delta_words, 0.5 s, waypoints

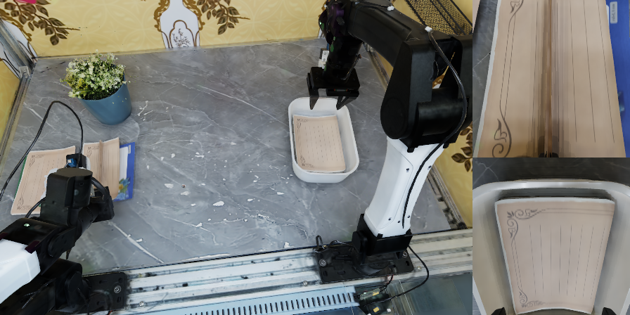R 223 576 503, 0 100 -5, 100 0 -2, 63. L -326 657 289, -15 74 65, 98 2 20, 2. Camera 702, 0 86 52, 100 0 0

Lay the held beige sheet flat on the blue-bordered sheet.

R right 1 up 4 tipaway 2 ccw 1 open 1 L right 6 down 19 away 10 tipaway 2 cw 4 close 2
